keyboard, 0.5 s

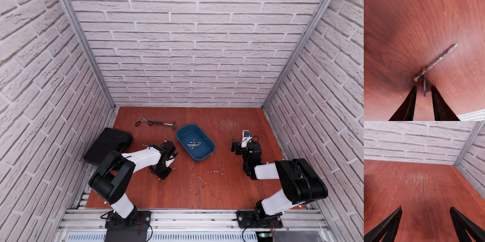R 365 791 503, 8 36 93, 99 -10 -5, 89. L -99 868 324, -2 100 -2, 83 0 -56, 28. Camera 882, 1 77 64, 100 -1 0

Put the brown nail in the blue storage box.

L> d1 r6 x26
